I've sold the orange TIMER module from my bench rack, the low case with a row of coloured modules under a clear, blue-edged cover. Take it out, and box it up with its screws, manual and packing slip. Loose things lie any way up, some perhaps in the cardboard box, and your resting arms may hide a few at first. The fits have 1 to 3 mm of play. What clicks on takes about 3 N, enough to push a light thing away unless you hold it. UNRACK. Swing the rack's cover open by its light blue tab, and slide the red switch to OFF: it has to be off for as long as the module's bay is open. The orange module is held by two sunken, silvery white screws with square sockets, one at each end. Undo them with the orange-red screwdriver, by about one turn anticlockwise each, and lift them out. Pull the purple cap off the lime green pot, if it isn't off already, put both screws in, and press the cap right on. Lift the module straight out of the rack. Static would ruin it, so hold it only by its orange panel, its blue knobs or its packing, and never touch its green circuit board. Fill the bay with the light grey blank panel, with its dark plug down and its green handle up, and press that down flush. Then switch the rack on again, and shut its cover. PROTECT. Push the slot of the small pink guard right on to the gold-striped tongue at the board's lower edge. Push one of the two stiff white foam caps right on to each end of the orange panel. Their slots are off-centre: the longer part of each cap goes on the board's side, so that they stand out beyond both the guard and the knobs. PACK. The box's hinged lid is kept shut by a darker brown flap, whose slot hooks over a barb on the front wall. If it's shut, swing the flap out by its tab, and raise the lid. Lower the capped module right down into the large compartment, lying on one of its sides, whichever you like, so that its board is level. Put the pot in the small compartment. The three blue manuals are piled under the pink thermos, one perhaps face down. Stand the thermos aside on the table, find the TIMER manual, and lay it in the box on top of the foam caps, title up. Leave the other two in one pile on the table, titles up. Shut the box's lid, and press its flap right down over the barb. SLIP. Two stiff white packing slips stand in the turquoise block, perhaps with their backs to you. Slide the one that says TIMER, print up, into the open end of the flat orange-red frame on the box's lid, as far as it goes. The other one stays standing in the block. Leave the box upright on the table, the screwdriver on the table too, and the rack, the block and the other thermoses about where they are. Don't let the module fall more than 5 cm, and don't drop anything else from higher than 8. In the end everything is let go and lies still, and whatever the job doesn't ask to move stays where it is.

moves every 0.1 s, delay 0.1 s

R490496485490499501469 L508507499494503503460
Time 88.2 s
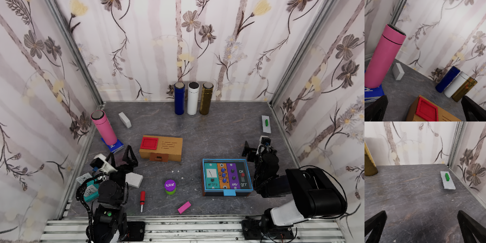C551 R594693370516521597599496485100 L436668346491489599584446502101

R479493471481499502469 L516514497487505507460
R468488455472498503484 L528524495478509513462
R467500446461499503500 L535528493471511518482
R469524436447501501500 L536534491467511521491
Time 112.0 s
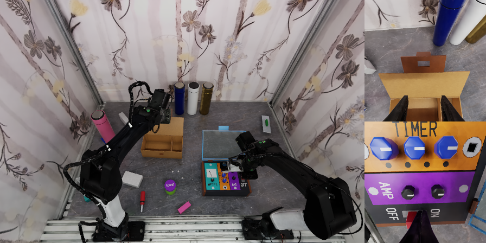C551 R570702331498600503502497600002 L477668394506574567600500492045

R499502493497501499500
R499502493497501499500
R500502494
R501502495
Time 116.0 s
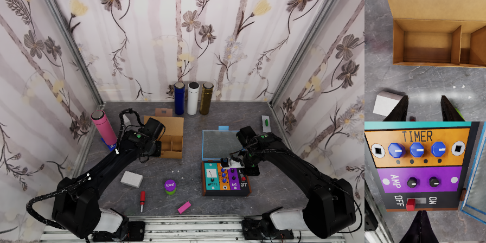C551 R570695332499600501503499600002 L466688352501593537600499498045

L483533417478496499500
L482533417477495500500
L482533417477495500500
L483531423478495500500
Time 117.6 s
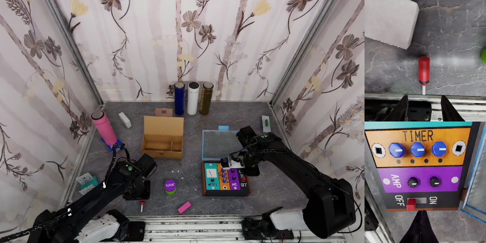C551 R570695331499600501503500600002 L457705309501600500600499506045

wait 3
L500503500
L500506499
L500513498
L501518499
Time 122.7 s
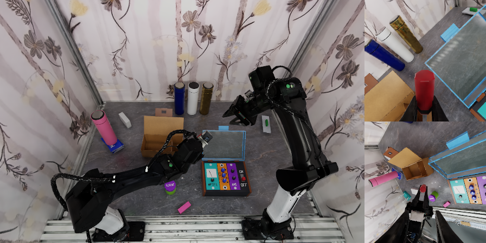C551 R541635363447582522570557457038 L522668364541537584568549445019

R494506514496510502500 L540432526530518493490
R497506513499506500500 L525445514522512493490
R496505512 L514456505515507493490
R496505512 L510463503511505493490
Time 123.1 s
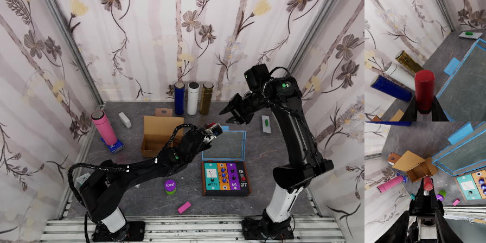C551 R540636364448582523566556449038 L530660370551522583562557446019

R496505511 L508467504509504493490
R497504509 L507469504508503493490
R498502505 L505473504507502494490
L502483503504501496490
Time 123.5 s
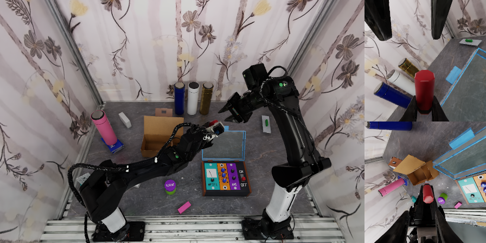C551 R540637367448582524565556448038 L532654370554516582562559448019

L500493502
R499500498
R499500498
hold
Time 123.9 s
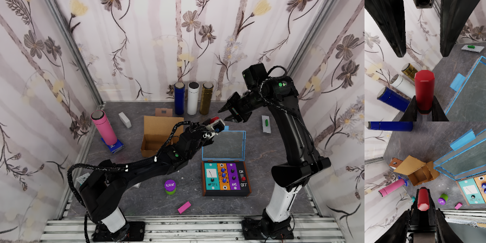C551 R540637367448582525565556448038 L532651371556512582563558449019

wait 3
R498503500
R495505501501500501500
R492510504502501501500
R491510504503502501500
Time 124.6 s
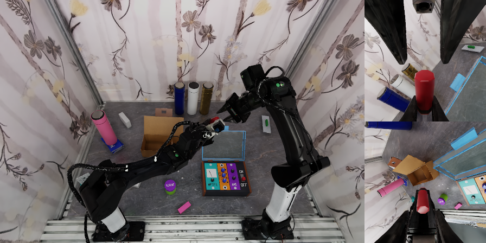C551 R539640368449583523565555448038 L532651371556512582563558449019

R493500503505502502500
R494493503506502503500
R496492503506502503500
R496495502504502502500
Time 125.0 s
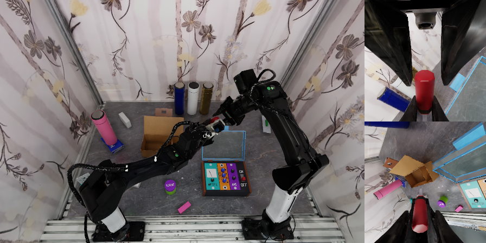C551 R535645369449583524565555448038 L532651371556512582563558449019

R496497501503502501500
R498496500503501501500
R498498500502501501500
R498499500
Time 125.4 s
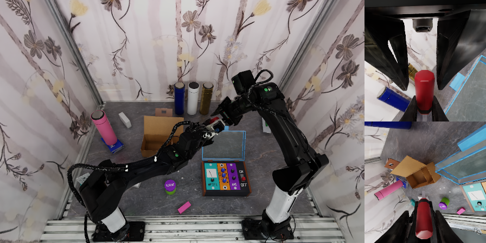C551 R534646370449582524565556449038 L532651371556513582563559449019

R499497499502502501500
R500496498502501501500
R501493498502501502500
R502492498503501502500
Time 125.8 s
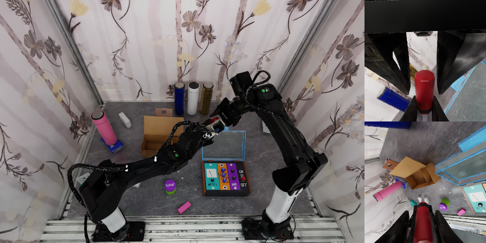C551 R533647371449582524565556449038 L532651371556513582563559449019

R502492497502501502500
R502492496
R502490497
R501493498
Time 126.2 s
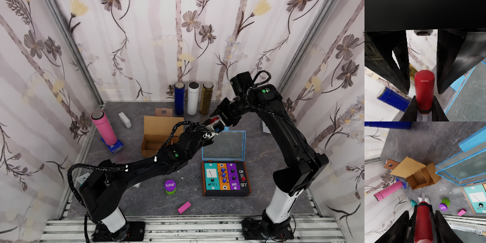C551 R533646370448582526565557449038 L532651371556513582563559449019

R501496499
hold
hold
hold
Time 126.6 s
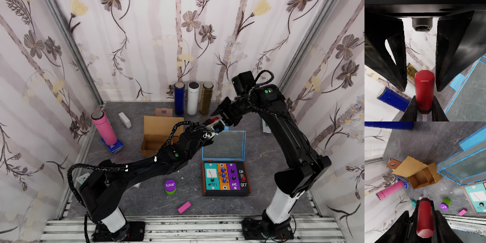C551 R534645370448581526564558449038 L532651371556513582563559449019

R499501500500500500473
R499501500500500500473
R499501500500500500485
R499500501500500500492 L502502498
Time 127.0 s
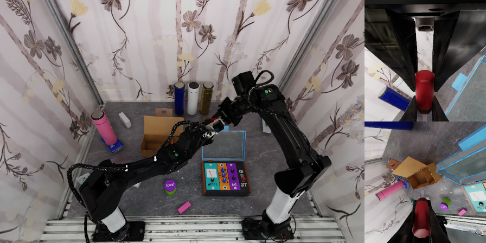C551 R534645370448581526564557449020 L531651371555512583563559450019

R499500501500500500492 L502501498
R500500501500500500492 L502501498
L501501498500501500517
L501501499500500500517
L501501499500500500513
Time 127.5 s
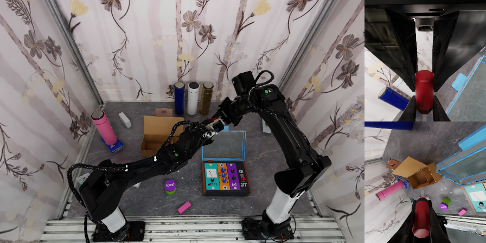C551 R534645370448581526564557449020 L532651371555512583563559449028

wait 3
L497501496
L494501491
L487500481
L481498472
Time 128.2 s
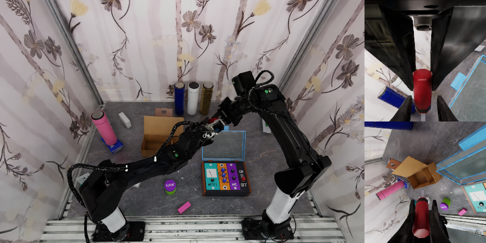C551 R534645370448581526564557449020 L531652370555513582563559449035

L481492473
L484491478
L489497489
L492504495
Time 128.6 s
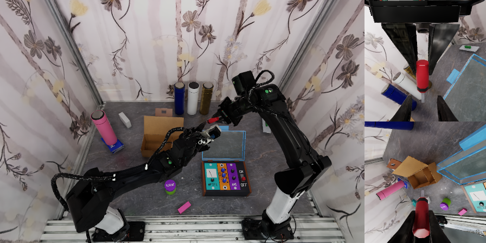C551 R534645370448581526564558449020 L527649362557510582563558449035

L494507497
L494506497
L495506497
L496503498
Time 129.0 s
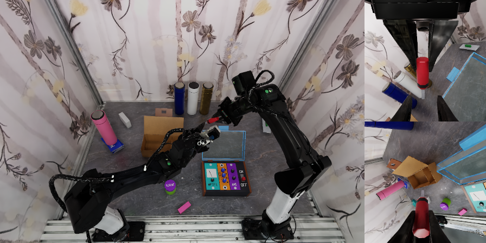C551 R534645370448581526564558449020 L526650362556512582563559449035

L497499498
L498498499
hold
hold
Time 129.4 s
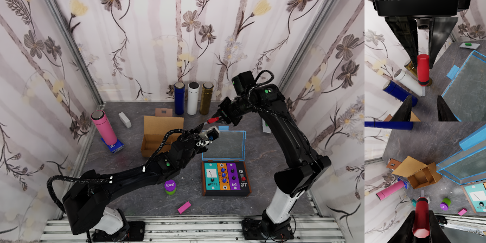C551 R534645370448581526564557449020 L525650362555512583563559449035

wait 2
R504508486500496495490 L485506496492496500500
R507517472499491490490 L469511492484491500500
R514529452497485483490 L449516487474486500500
R518531437498480479490 L436521485467481500500
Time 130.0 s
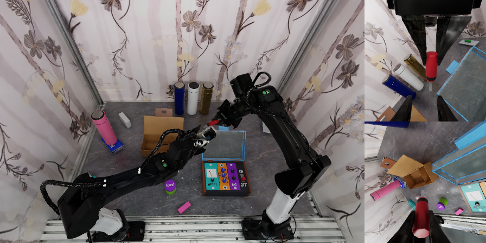C551 R534650367451584522569553450019 L521651360552518583566554447035

R523531429498477476490 L429530485461479502500
R526531428499476475490 L425535486458477503500
R528534429498477474490 L424536483457477504500
R530537430497477473490 L425538477455478504500
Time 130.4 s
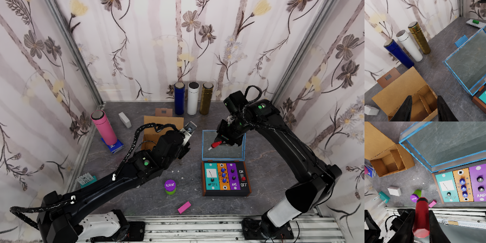C551 R537660347466593510587536467019 L500654356536545582577535447035

R531538432497477472490 L426537473455479503500
R533537433497478472490 L427535470455480502500
R530535448498483477490 L429533466455480501500
R527532463499488482490 L431530464455481500500
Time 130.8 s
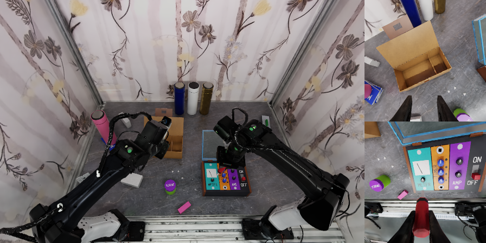C551 R542673325488599500599512489019 L476662352516575564589517458035

R522524481501494488490 L441528466458484499500
R516518492502497492490 L449527468461487499500
R511509496502498496490 L472519473472494499500
R510504496502499497490 L490509480482500499500
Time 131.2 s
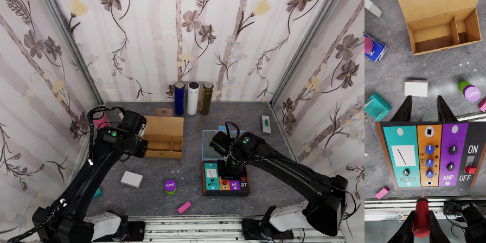C551 R545681319498600498600502496019 L455669345505593535597504477035

R511501495501499497490 L501503487490504498500
R512501494500499496490 L503500494494504498500
R512501493500499496490 L502500497496503499500
R512501493500499496490 L502500498497503500500
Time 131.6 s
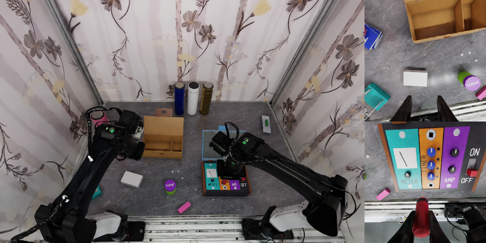C551 R545681320498600499600502496019 L453671342506596527597500477035

R511501493500499497490 L501500499498502500500
R508500495
R505500497
R502501498
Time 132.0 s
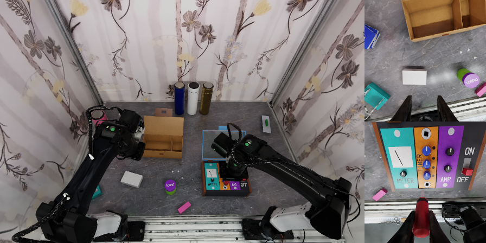C551 R547681319499600501600501497019 L454671341507597524597500475035

hold
hold
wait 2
R501505501
R503508503
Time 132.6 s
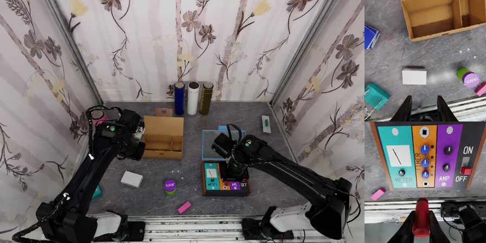C551 R548682318500600500600500497019 L454671341507597524597500475035

R503509504
R502508506
R500506508502500501490
R499506507
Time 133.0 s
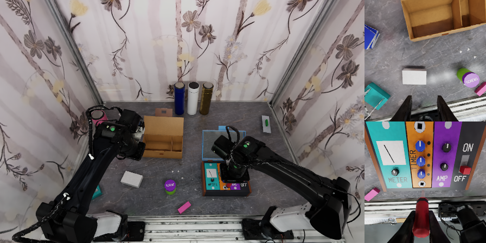C551 R549685318503600498600497499020 L454671341507597524597500475035

R498507506
R498506505
R498503505
R498500506
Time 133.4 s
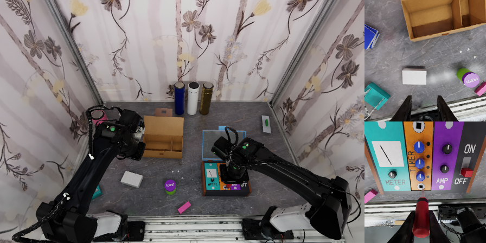C551 R550687318503600498600497499020 L454671341507597524597500475035

R498499505
R498499505
R499499504
R499500503
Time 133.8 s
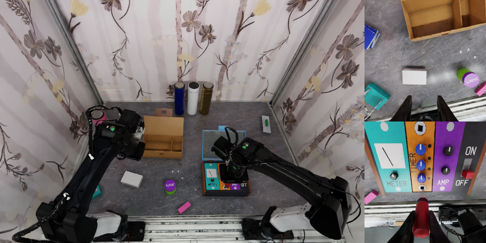C551 R549687318502600499600498499020 L454671341507597524597500475035

hold
hold
hold
hold
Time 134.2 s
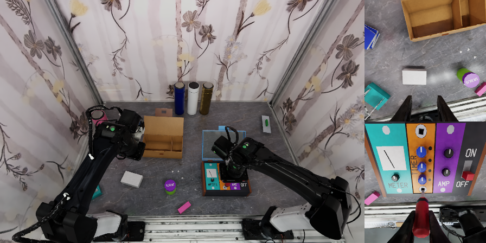C551 R549687319501600500600499498020 L454671341507597524597500475035

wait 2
R500500501
R499502502
R499503502
R499504502
R500506501
R500508500
R500511499
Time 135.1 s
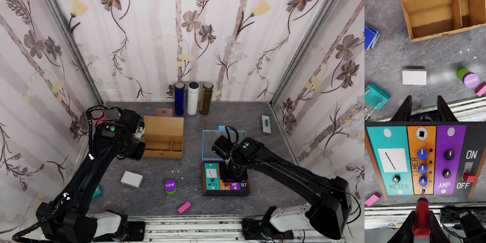C551 R549687320501600501600499498020 L454671341507597524597500475035

R500508500
R499507500
R499506500
R499505500
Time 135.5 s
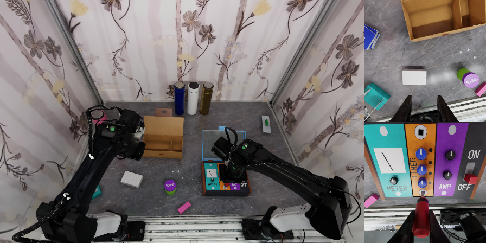C551 R549689320501600500600499498020 L454671341507597524597500475035

R500500500
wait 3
R500500500500491500490
R500500500500482500490
R499500501500466500490
R500499501500454499490
R500499501500444499490
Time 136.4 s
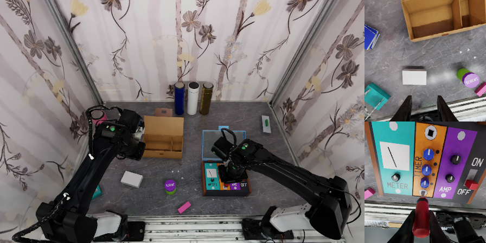C551 R549689319500600500597500523020 L454671341507597524597500475035

R500499502500440499490
R500499503500437499490
R500499503500436499490
R500499503501436499490
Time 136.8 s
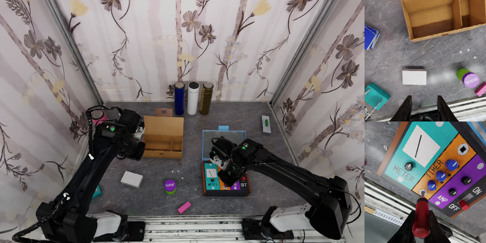C551 R548689319499600500574501567020 L454671341507597524597500475035

R500499504501436499490
R500499504501435499490
R500499505501435499490
R500499505502435499490
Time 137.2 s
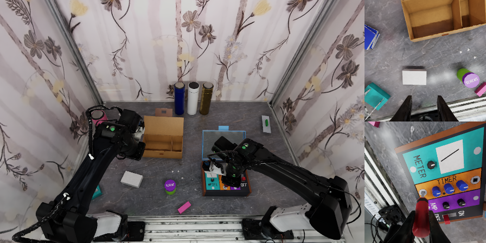C551 R548689318498600498521502598020 L454671341507597524597500475035

R499499505502435499490
R499499506502435499490
R499499506502435499490
R498499506503435499490
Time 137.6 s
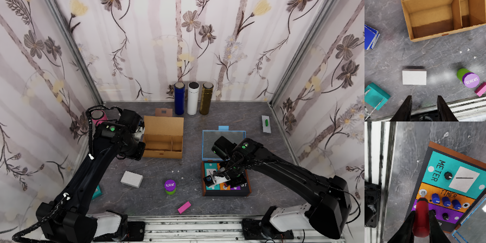C551 R549689318498600497460502592020 L454671341507597524597500475035

R498499506503436500490
R498499507503444500490
R497499507503453500490
R497499508503469500490
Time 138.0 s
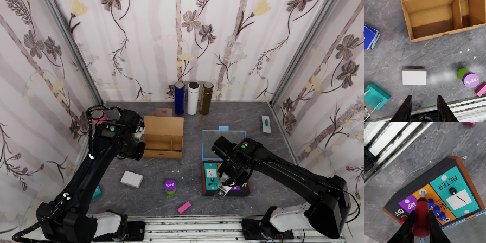C551 R550689317499600495417501555020 L454671341507597524597500475035

R496499508503481499490
R496496508503497499490
R496492508503509499490
R496488508503511500490
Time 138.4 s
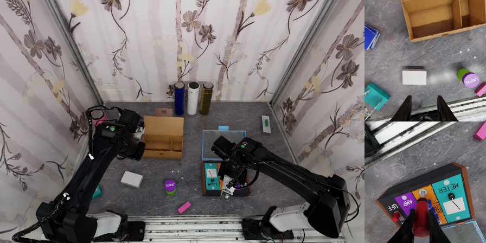C551 R550689318499600495408501540020 L454671341507597524597500475035

R497485508503510500490
R497488508503526500490
R498493504501544500490
R501498499498560500490
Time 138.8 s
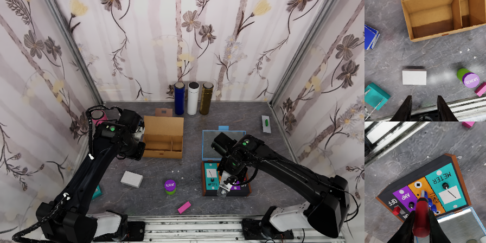C551 R549685321498600500415498553020 L454671341507597524597500475035

R501499499498570500490
R501499498498576500490
R501500498498579501490
R501500497498580501490
